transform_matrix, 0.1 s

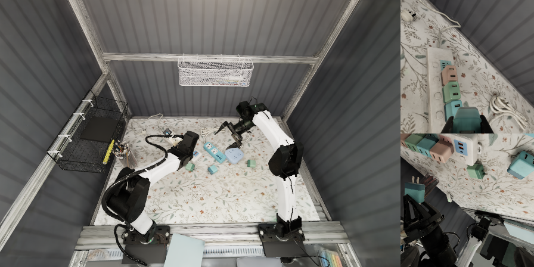R 385 -51 216, -19 74 -64, -63 -60 -50, 93. L 420 170 185, 85 25 -46, 49 -72 50, 26. Camera -112 80 887, 63 -2 -78, -2 -100 1
right matrix: 0.755 -0.627 -0.192 0.385 -0.307 -0.597 0.742 -0.051 -0.579 -0.501 -0.643 0.216; gripper: 0.093
left matrix: 0.205 0.487 0.849 0.420 0.651 -0.716 0.254 0.170 0.731 0.500 -0.464 0.185; gripper: 0.026

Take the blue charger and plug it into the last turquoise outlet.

right matrix: 0.736 -0.637 -0.228 0.381 -0.285 -0.598 0.749 -0.046 -0.614 -0.487 -0.622 0.212; gripper: 0.095
left matrix: 0.285 0.533 0.797 0.448 0.622 -0.735 0.270 0.186 0.729 0.419 -0.541 0.178; gripper: 0.000
